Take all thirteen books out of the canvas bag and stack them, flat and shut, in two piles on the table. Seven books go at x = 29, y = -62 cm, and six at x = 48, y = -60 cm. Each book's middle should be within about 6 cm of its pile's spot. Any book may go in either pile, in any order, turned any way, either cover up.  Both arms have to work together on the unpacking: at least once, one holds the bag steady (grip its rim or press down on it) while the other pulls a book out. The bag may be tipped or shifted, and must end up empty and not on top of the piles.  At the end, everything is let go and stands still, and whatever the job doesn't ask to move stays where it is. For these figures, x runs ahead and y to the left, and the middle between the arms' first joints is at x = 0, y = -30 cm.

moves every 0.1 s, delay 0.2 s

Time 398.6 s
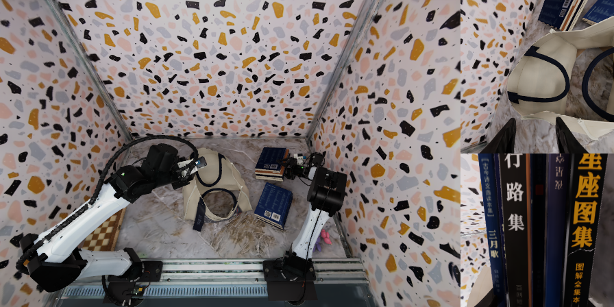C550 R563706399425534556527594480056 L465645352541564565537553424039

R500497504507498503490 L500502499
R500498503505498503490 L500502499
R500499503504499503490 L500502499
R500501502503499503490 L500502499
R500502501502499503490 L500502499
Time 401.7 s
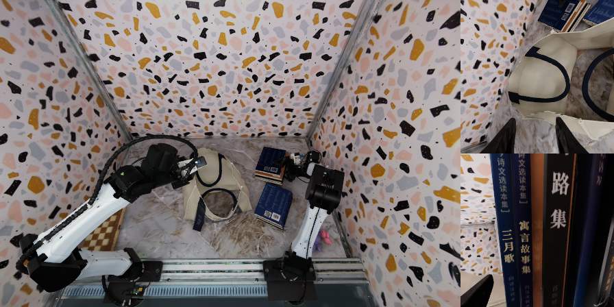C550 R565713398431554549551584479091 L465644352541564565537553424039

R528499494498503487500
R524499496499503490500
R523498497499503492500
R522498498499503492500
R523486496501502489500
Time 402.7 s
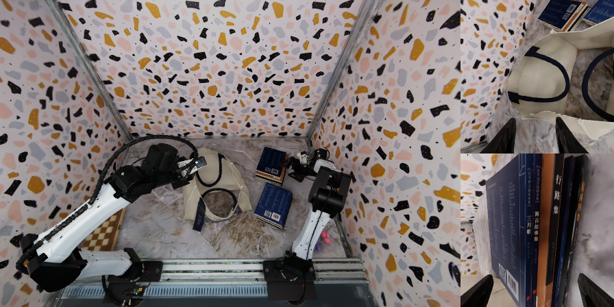C550 R573705394442566548566572481091 L465645352541564565537553424039

R520428484511494482500
R519434481509494483500
R515459483505496488500
R511478487502498492500
R508494490499500495500
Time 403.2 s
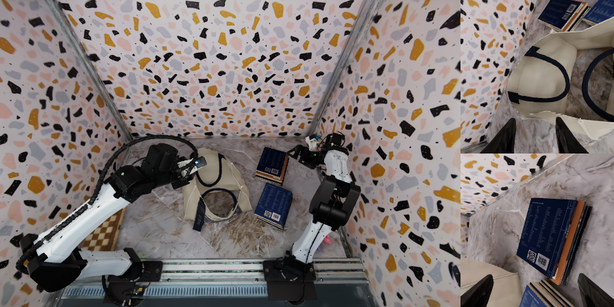C550 R577679392450567555579561498091 L465645352541564565537553424039

R509499494498501496500
R509497496499502497500
R510496497500502497500
R509495499501502497500
R507495500501501497500
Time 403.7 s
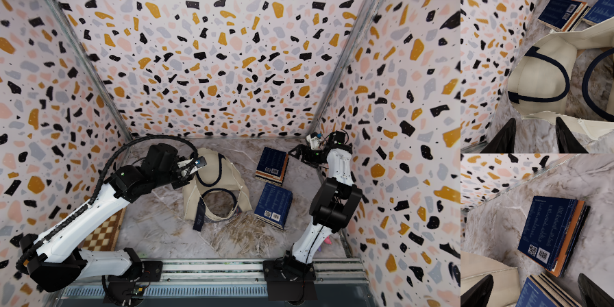C550 R578677389451569553581559500091 L465645352541564565537553424039

R503495501
R501496500
R500498500
hold
hold
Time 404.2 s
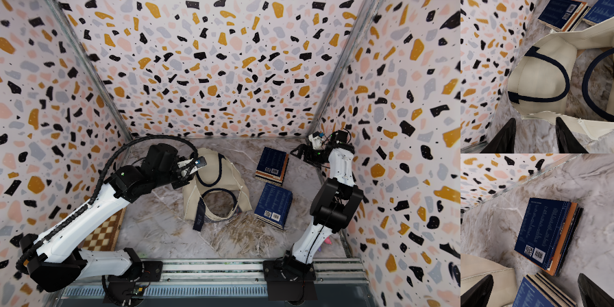C550 R580676389453570554583556499091 L465645352541564565537553424039

hold
hold
hold
hold
hold
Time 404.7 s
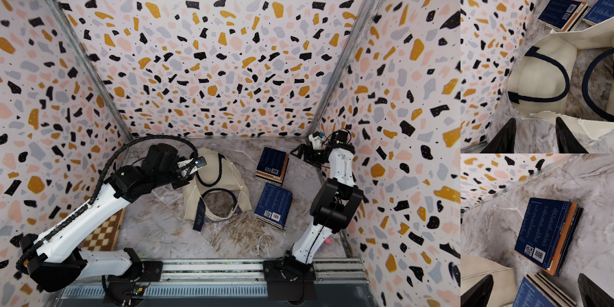C550 R580676389453570554583556499091 L465645352541564565537553424039

hold
hold
hold
hold
hold
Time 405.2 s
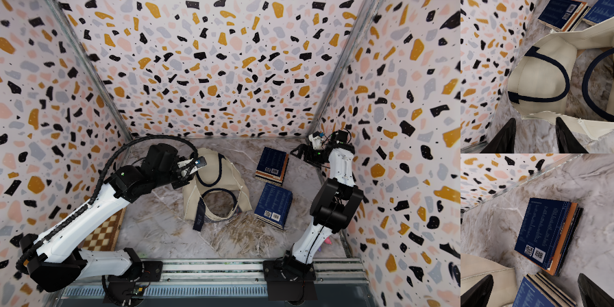C550 R580676389453570554583556499091 L465645352541564565537553424039

hold
hold
hold
hold
hold
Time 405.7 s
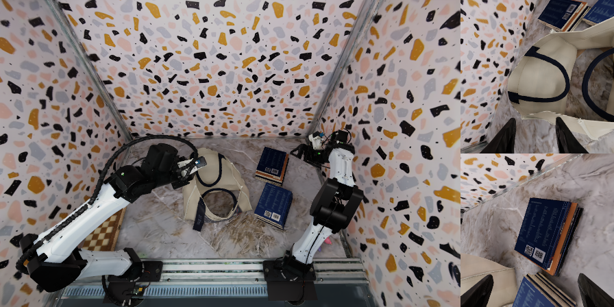C550 R580676389453570554583556499091 L465645352541564565537553424039

done
